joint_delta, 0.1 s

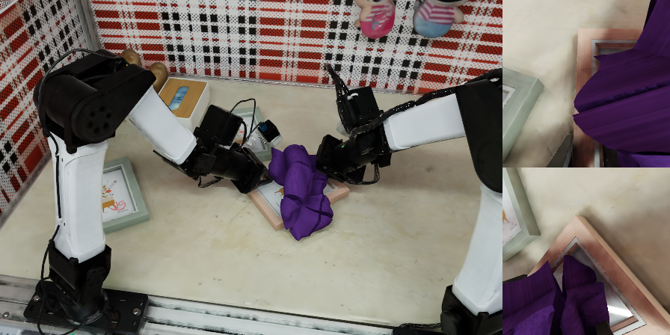R joints 29 101 55 -10 -10 38, 356 -81 53, 40 42 -82, -2 -89 -46, 13. L joints -30 107 43 22 15 13, 353 41 24, 47 -59 -65, -78 -63 1, 24. Camera -307 -22 694, 71 10 -70, 14 -99 0

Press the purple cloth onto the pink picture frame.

R503522480516487494487 L498498499494492500476
